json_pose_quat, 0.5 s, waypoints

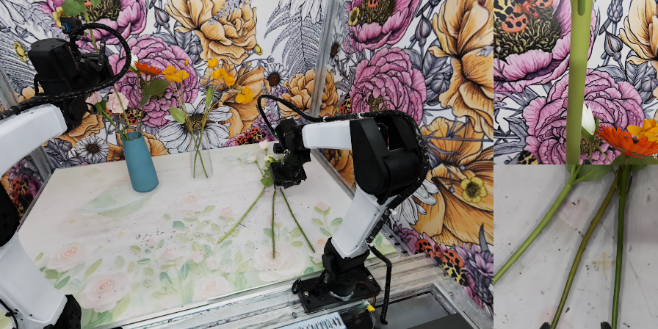R 317 -261 99, 35 8 -93, -2 -100 -10, 31. L 493 200 481, 96 -20 19, -20 -98 -3, 5. Camera -284 7 633, 80 -20 -57, -25 -97 0
{"right": {"position": [0.317, -0.261, 0.099], "rotation": [0.046, -0.983, 0.018, -0.176], "gripper": 0.031}, "left": {"position": [0.493, 0.200, 0.481], "rotation": [0.065, 0.632, -0.076, 0.768], "gripper": 0.005}}

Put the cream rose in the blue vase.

{"right": {"position": [0.319, -0.286, 0.083], "rotation": [0.001, -0.993, 0.044, -0.112], "gripper": 0.032}, "left": {"position": [0.493, 0.199, 0.482], "rotation": [0.066, 0.630, -0.077, 0.770], "gripper": 0.000}}
